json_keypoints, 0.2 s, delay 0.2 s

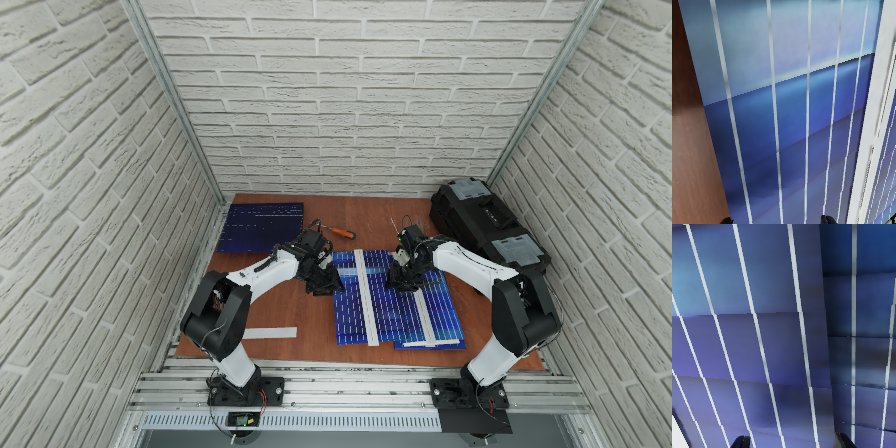R 280 -124 79, -1 35 -94, -5 -94 -35, 40. L 264 63 90, -2 -57 -82, 4 -82 57, 40. Camera -122 63 878, 64 0 -77, 1 -100 0
{"right": {"points": [281.6, -165.5, 191.5, 281.3, -95.5, 89.5, 278.4, -152.1, 68.6]}, "left": {"points": [266.4, 130.8, 188.4, 265.0, 37.7, 106.9, 262.4, 87.4, 72.6]}}

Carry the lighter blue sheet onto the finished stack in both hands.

{"right": {"points": [271.5, -251.7, 192.4, 267.7, -175.4, 95.1, 267.6, -230.7, 70.5]}, "left": {"points": [284.4, 36.0, 187.7, 285.7, -60.4, 110.0, 283.7, -12.1, 73.6]}}
